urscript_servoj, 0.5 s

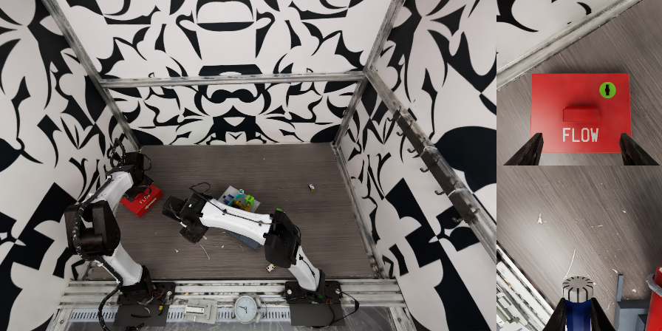R joints 69 119 115 -73 4 11, 173 113 149, 13 18 -98, 84 -54 2, 20. L joints 8 101 75 -42 -22 -44, 385 420 108, 27 41 -87, 84 -54 0, 71. Camera -133 -87 921, 62 1 -78, 0 -100 -2
servoj([1.2041, 2.0851, 2.0105, -1.2779, 0.0738, 0.1915]) # right
rq_move(198) # right
servoj([0.1382, 1.7562, 1.3138, -0.7381, -0.3782, -0.7715]) # left
rq_move(54) # left

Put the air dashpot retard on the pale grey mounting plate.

servoj([0.9855, 2.0625, 2.3012, -1.5107, 0.0118, -0.0251]) # right
rq_move(255) # right
rq_move(52) # left
